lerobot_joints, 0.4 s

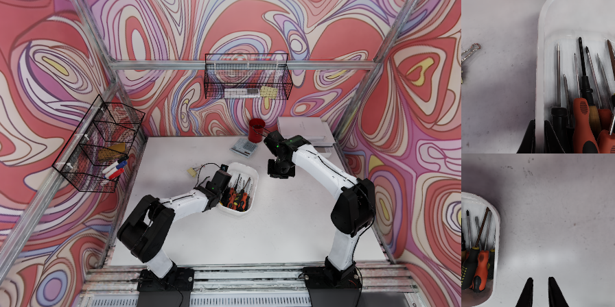R joints 29 108 99 -73 7 36, 353 -137 164, 19 -4 -98, -15 -99 1, 15. L joints -36 94 49 -7 -19 -9, 352 111 75, 66 -8 -75, -27 -95 -14, 5. Camera -129 68 898, 64 -1 -77, -1 -100 0
{"right_j1.pos": 28.9, "right_j2.pos": 108.4, "right_j3.pos": 99.5, "right_j4.pos": -72.6, "right_j5.pos": 6.8, "right_j6.pos": 36.0, "right_grip.pos": 16, "left_j1.pos": -35.8, "left_j2.pos": 94.0, "left_j3.pos": 49.1, "left_j4.pos": -7.2, "left_j5.pos": -18.8, "left_j6.pos": -9.1, "left_grip.pos": 6}

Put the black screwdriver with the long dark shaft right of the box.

{"right_j1.pos": 30.0, "right_j2.pos": 110.5, "right_j3.pos": 99.5, "right_j4.pos": -69.3, "right_j5.pos": 4.7, "right_j6.pos": 41.5, "right_grip.pos": 16, "left_j1.pos": -35.7, "left_j2.pos": 94.0, "left_j3.pos": 49.1, "left_j4.pos": -7.1, "left_j5.pos": -18.8, "left_j6.pos": -9.1, "left_grip.pos": 0}
